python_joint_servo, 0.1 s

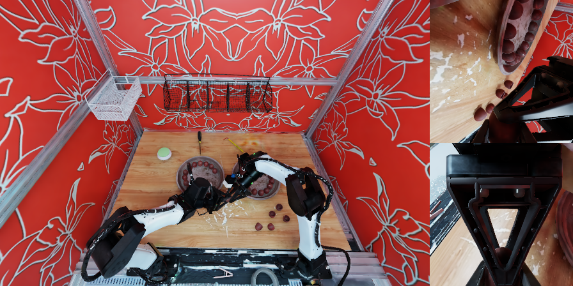R joints 29 121 90 -71 -56 -90, 249 -9 99, -51 67 -54, 86 47 -23, 29. L joints -39 83 34 14 25 -89, 243 5 103, 30 -81 -51, 42 -36 83, 29. Camera -92 60 861, 66 0 -75, 1 -100 1
right.servo_j([0.500, 2.115, 1.570, -1.242, -0.982, -1.575])
right.gripper.move(0.029)
left.servo_j([-0.680, 1.442, 0.594, 0.245, 0.435, -1.560])
left.gripper.move(0.029)

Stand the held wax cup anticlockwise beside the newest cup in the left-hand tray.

right.gripper.move(0.023)
left.gripper.move(0.023)
